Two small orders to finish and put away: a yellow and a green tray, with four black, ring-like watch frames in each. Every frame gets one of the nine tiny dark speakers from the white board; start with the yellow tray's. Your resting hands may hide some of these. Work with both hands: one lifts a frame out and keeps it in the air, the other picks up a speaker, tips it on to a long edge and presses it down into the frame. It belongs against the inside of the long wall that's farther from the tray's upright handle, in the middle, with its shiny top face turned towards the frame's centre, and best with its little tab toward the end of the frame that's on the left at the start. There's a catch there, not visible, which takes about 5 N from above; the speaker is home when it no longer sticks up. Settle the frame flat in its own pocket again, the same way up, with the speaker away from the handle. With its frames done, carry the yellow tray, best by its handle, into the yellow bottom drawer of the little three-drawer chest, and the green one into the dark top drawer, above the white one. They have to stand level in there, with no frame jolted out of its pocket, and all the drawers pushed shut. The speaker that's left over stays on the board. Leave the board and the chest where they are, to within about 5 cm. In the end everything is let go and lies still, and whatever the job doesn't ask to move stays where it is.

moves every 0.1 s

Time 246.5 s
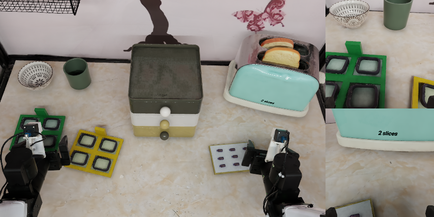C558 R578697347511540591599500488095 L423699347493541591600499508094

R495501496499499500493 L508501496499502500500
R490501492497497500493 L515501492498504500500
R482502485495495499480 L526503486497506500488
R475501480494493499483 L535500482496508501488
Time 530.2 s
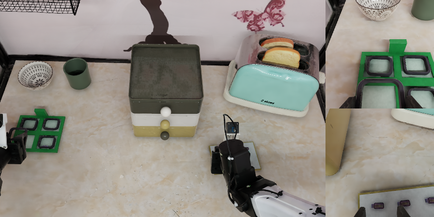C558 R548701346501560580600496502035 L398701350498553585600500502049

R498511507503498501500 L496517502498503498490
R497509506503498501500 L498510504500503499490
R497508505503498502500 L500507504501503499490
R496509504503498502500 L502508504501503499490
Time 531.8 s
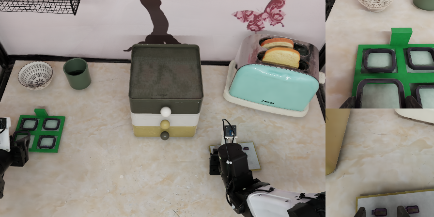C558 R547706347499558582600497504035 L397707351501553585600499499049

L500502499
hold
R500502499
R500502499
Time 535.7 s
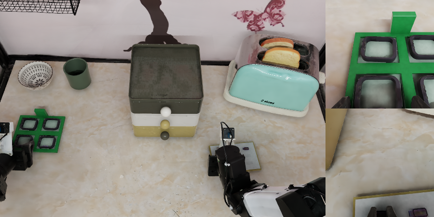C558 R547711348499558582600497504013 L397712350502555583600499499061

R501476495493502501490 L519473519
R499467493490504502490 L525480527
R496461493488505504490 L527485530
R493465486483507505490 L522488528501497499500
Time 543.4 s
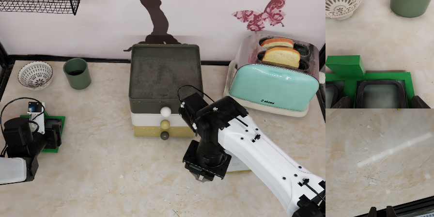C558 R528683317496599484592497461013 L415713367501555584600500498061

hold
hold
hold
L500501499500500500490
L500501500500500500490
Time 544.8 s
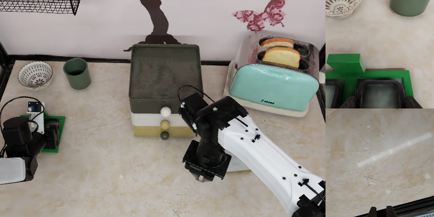C558 R528683317496599484592497461013 L415711366501556583600500499049

L513458486503501500490
L525469480504503499490
L536485475503504498490
L534495477502504498490
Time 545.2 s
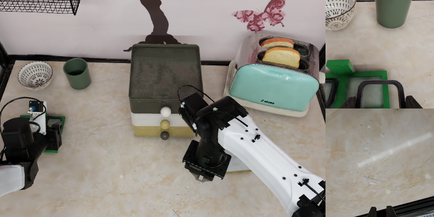C558 R528683317496599484592497461013 L423704361505554584600499495049

R498500501 L533492481505504499490
R495500502 L532484485509503499490
R494501503 L534480486510503499490
R491501504 L537479486511503499490
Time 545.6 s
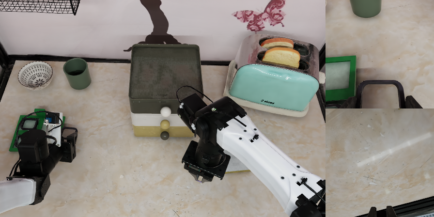C558 R527684317497599483592497461013 L435705354510553584599498489049

R490500505 L536479486512502499490
R489498506 L534481485512502499490
R490498506 L534481485511502498490
R489498507 L534479485512501498490
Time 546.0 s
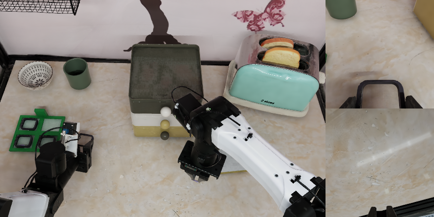C558 R525685318497598483592496462013 L448705348516548586599498483049

R490498507 L533478486512501497490
R489498507 L533479485512501497490
R490498506 L532480485512501497490
R490498505 L532481486511501497490
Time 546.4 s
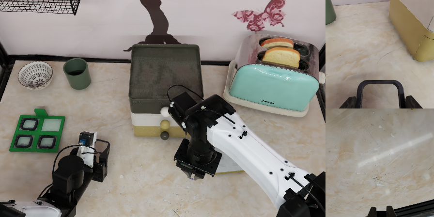C558 R522685319497599484592497462013 L461703342521542588597499477049

R490499505 L532482485511501497490
R489499505 L532485485510500497490
R489499505501501501490 L530489484509500497490
R489499505 L530493483508500497490
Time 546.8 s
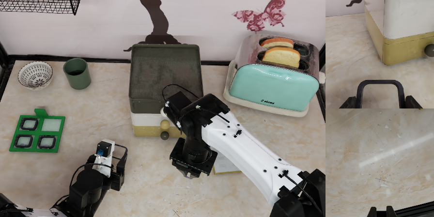C558 R520686320497599484592497462013 L474700337527534590596499471049

R489499504 L530493483508500497490
R489499506 L530492484508500497490
R489500505 L530490484508500497490
R489501505 L531488485509500497490
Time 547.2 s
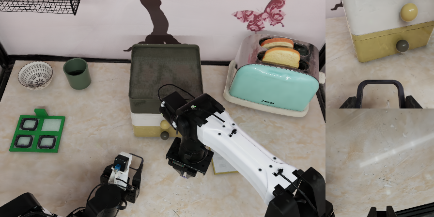C558 R518686320496599484592497461013 L486701330532530590594500466049

R489501505 L532486487509500496490
R489501505 L535485488509500496490
R489501505 L534486488509500495490
R490500504 L532487488508500496490
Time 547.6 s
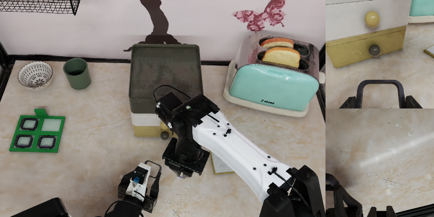C558 R516687321497599483592497462013 L499700324537523590592501462049

R492499504 L519489493506499497490
R492500504 L514489495505498497490
R492500505 L513489496505498497490
R491501504 L515492494505499498490
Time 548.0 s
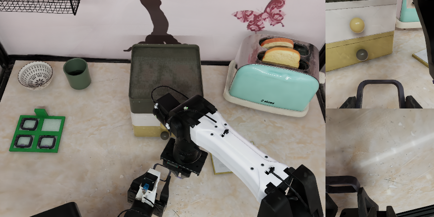C558 R515688321497599484592497461013 L505699322538519591592500461049

R491501504 L516494493504500499490
R492500504 L512494495504500499490
R493500504 L509493497504500499490
R492501504 L507493498503500500490
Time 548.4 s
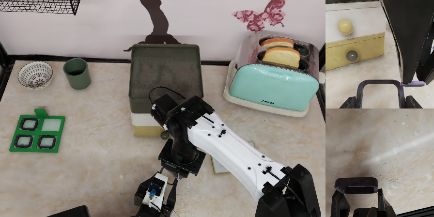C558 R514689321497599484592497461013 L509699320539517590592500460049

R491501504 L508494497503500500490
R490502504 L509494497503500500490
R490502504 L509495496503500500490
R491501504 L505496497
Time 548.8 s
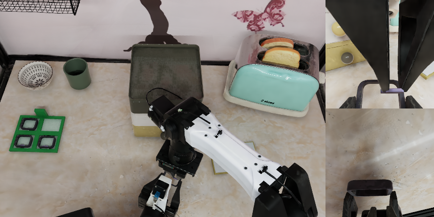C558 R512690320497599483592497461013 L512698319540515590591500459049

R493499504 L502495499
R494498504 L501495500
R495498504 L501495501
R495498504 L501496500
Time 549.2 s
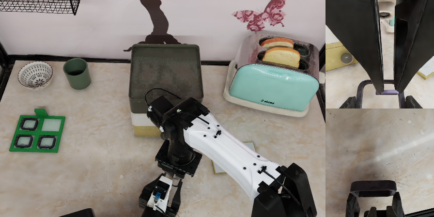C558 R512690321497599484592497461013 L512698319540515591592500460049

R495498504 L501496500
R496499503 L501497500
R498500502 L501497500
hold
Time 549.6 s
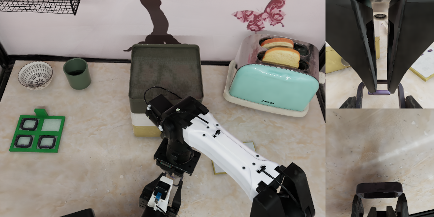C558 R511690321496599485592498461013 L512697319539514591592501460049

hold
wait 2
R499503498
R499505496
R499506495
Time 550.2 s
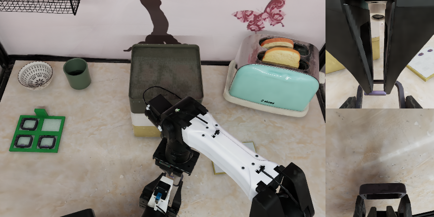C558 R510690322495599485592499461013 L512697319539514591592501460049

R501509493
R502509493
R502507494
R502505496
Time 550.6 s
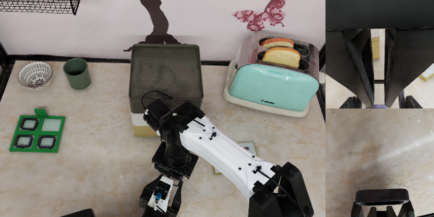C558 R509693321496599485592498461013 L512697319539514591592501460049

R502505498
R503505497
R503503497
R503501497
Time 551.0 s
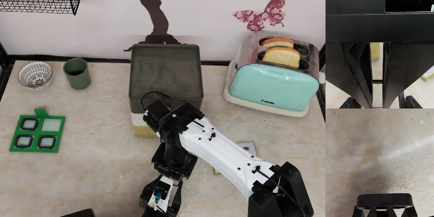C558 R509694321495599485592499461013 L512697319539514591592501460049

R504501496
R504501496
R504501496
R503499497
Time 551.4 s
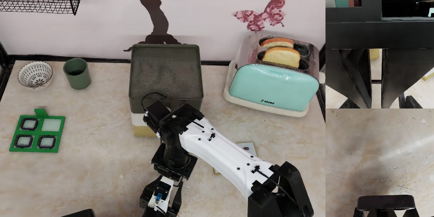C558 R509695320495599484592499461013 L513698319540514591592502460049

R504498497
R504497497
R503497497 L499498501
R503497498 L500498501
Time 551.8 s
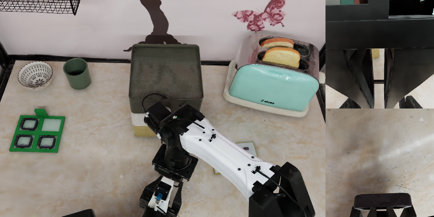C558 R510695320495599484592498461013 L513698318540514591592502460049

R501497500 L500498500
R500497501
R500497501
R500497502
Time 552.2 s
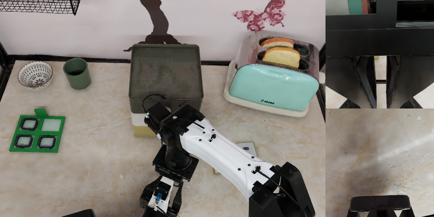C558 R510695319496599483592498461013 L513697318540514591592501460049

R500497502
R500498502
R500499502
R499500502
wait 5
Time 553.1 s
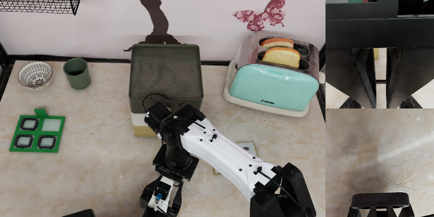C558 R510694319495599484592498461013 L513697318540514591592501460049

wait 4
R500502500
R501502500
R501503500
R501504500
R501505501
R501505501
R502506500
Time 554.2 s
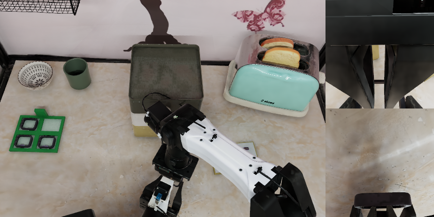C558 R510694320495599485592499461013 L513697318540514591592501460049

R502507500
R503508500
R503509500
R503510499
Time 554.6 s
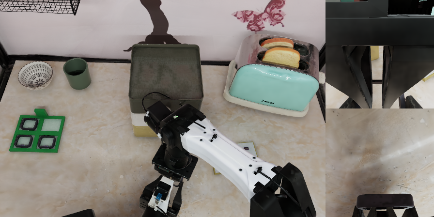C558 R509694320494599485592500461013 L513697318540514591592501460049

R503510499
R504511500
R505512500
R505515500
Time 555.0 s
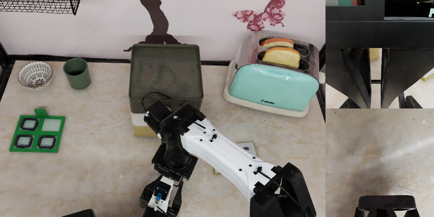C558 R509695321494599486592500461013 L513697318540514591592501460049

R506517501
R506517501
R508518501497499498490 L499498500
R509520500497499498490 L499496500
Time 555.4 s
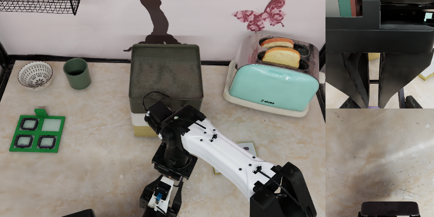C558 R509696322493599487592502461013 L513697318540514591592502460049

R508521500497499498490 L499495499
R508522501497499498490 L500493499
R508522502497499497490 L500490499
R509522503497499497490 L499488499502500497490
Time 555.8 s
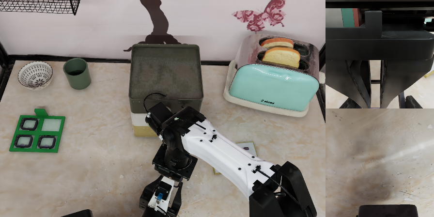C558 R509697321492599486592502462013 L512698318539516591591504460049

R510525505497500497490 L499487499502500496490
R510527506497500497490 L499484499502500495490
R511528507498500497490 L500483499502500495490
R512529508498500496490 L500480499503500494490
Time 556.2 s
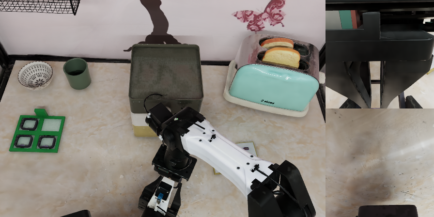C558 R508698321491598485593503462013 L512699318539518590591506460049

R514530509499501495490 L501477499504500492490
R515530510499501495490 L501475499504500491490
R516532511499501494490 L502472499504500490490
R517533512499501494490 L502469499505500490490
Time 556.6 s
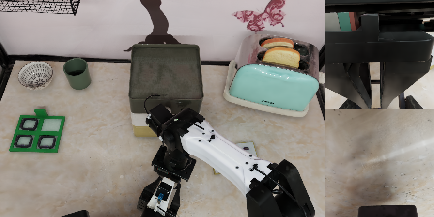C558 R508699321489598483593504463013 L511700318538521590591508459049

R518534513500501493490 L502468499505500489490
R519535515500501493490 L503465499506500488490
R520536517501502493490 L503462499506500486490
R521537518502502492490 L504460500507499486490
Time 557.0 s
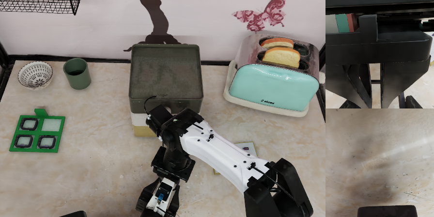C558 R507701320488597481593504463013 L510701317538523590591509459049

R522536519502502492490 L505459500507499485490
R500500500500500500490 L500500500500500500490
R500500500 L500500500
L500498500
R501501503 L501498500
R501498502 L501497500
R500494500 L501497500
R500491499 L501498500
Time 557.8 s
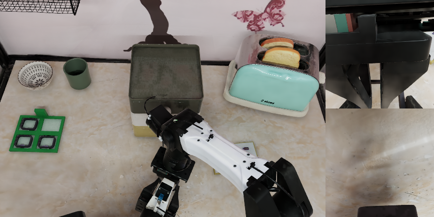C558 R507701320487597480593505463013 L510702317538524589591510459049

R500488498 L501498500
R500486498
R500484496
R501485495500501502490
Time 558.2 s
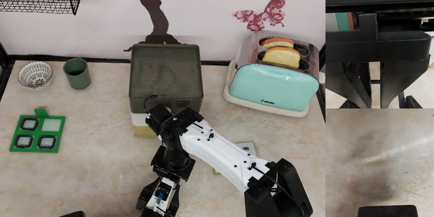C558 R507699320488598481593504462013 L511700317538522590591508459049

R501485494 L499503499
R503488494498501503490 L499504499
R505492493497502504490 L498505500499500503490
R505498493496502504490 L498504500
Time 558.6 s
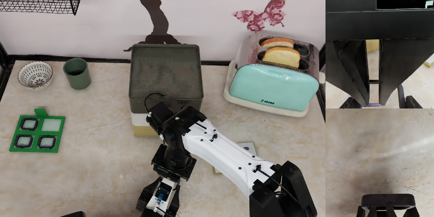C558 R507697320487598482592505462013 L511701317538522590591509459049

R505502493495501503490 L499503500
R503504496496501503490
R501505497497501503490
R501506496498500503490
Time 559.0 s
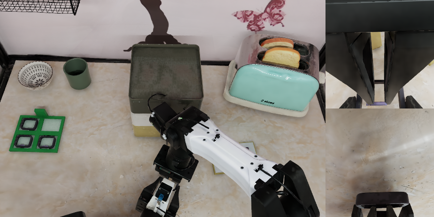C558 R508697320486597481592506461013 L510701317538523590591509459049

R501505496498500502490
R500503497498500502490
R500501497498500502490
R500501497498500502490
R500500497
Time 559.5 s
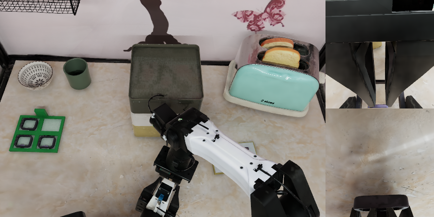C558 R508698319485597480592506461013 L510701317538523589591510459049

R500501497
R501500497
R501500497
R502500497
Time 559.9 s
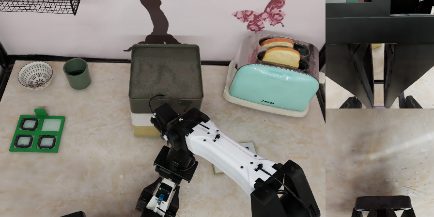C558 R508698319483596479592507460013 L510701317538523589591510459049

R503500498
R503500498
R502500499
R502500499
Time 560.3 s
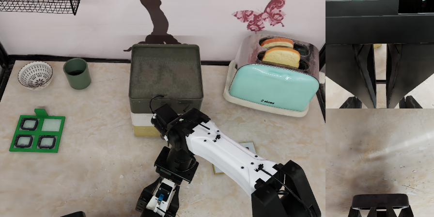C558 R508698318484596479592507461013 L510701317538523589591510459049

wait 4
R499501501
R499501501
R499502501
R499503501
R499504501
R498504501
R498505502
R499506503
R499507503
R499507503
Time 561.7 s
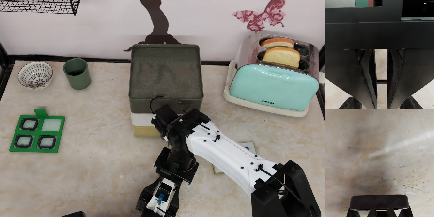C558 R508699318483596478592507461013 L510701317538523590591510459049

R500508504
R500508504
R501510504
R501512505
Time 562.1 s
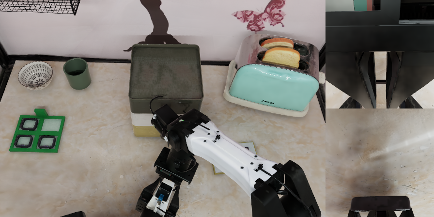C558 R508699318483596478592507461013 L510701317538523590591510459049

R502515506
R502517507
R502517507
R502518508 L500499500
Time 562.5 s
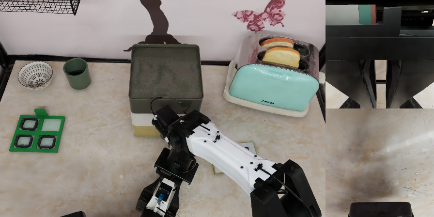C558 R508700318482596478592508461013 L510701317538523590591509459049

R503520508 L499497499
R503520509 L499496499
R503522510 L499494499
R504524511 L500492499500500499490
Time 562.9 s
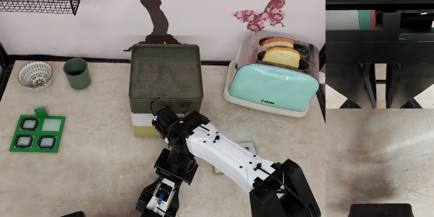C558 R508701318481596477592509461013 L510702317538524589591510459049

R504524511 L500490499
R505526512501501497490 L500486499501500497490
R506527513502501497490 L501483499501500496490
R507527513502501496490 L501482499502500495490
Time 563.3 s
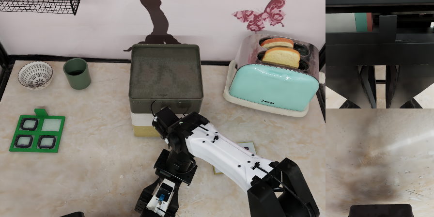C558 R507702318480595476592510461013 L510703317537526589590512459049

R508529514502501496490 L501479499502500494490
R508530515502501495490 L502477499503500494490
R509530515502501495490 L502476499503500493490
R510531517503501494490 L503473499503500492490
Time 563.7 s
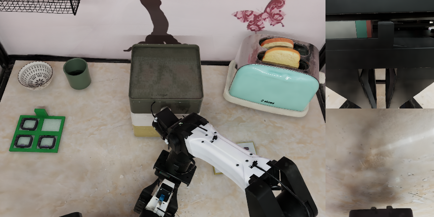C558 R506704318478594475591511461013 L509704316537528589590514459049

R511533518503501494490 L504470499504500491490
R512533519504501493490 L504468499504500490490
R514535520504501493490 L505466499505500489490
R515537522505501492490 L506463499505500488490
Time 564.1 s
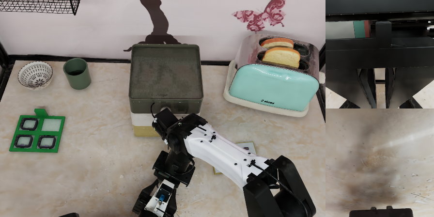C558 R505704317476593473591512461013 L508704316536530588590516458049

R516537523506501491490 L507462500506500487490
R516537523506502491490 L507462500506500487490
R517536523507502490490 L508460500506500486490
R517535524507502490490 L508460501506500486490
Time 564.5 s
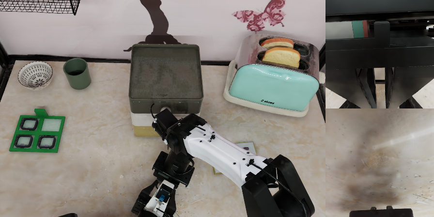C558 R505705317476593472591512461013 L508705316535531588589517458049

R518535524507502490490 L509460501506500485490
R500500500500500500490 L500500500500500500490
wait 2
R500501502 L501498500
R500502502501500500514 L501498500
R500502502501500500507 L501498500
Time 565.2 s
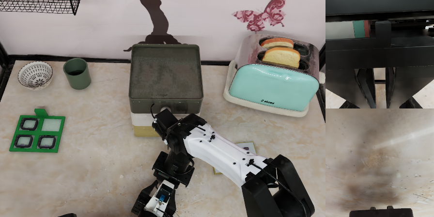C558 R505705317476593472591512461018 L507705316535532588589517458049

R500501503501500500509 L501498500
R500499503 L501498500
R502494503 L501501499
R503488504 L501503499
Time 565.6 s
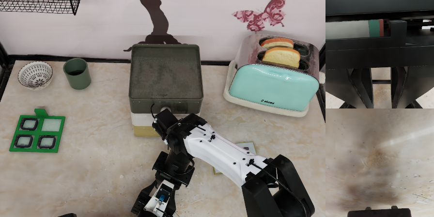C558 R505705317476593472591512462023 L507705316535531588589517458049

R505479506 L501505499
R507471507 L500508498
R510464510 L499512497
R512459508 L498515497
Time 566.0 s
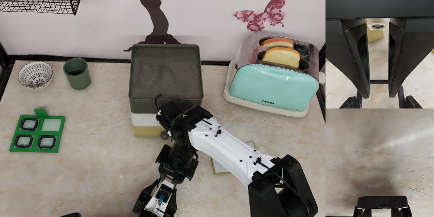C558 R508699321476593474591513461023 L508705316536529589590515458049

R518466508507497498500 L490514501498499503490
R523475508513495496500 L482511505497498503490
R525485508517494494500 L470508512496497502490
R525493509518493494500 L462504518495496501490
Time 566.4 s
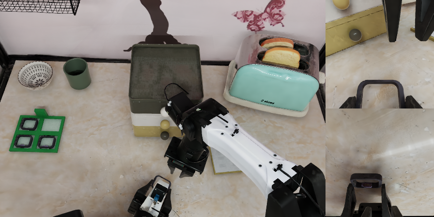C558 R514691323479597484593515465023 L503708318533531589591516461049

R521499513517494495500 L464498518495496500490
R518500516517494495500 L467494517496497498490
R516499517518494496500 L468497516495498499490
R516497517519494496500 L463503517493498501490
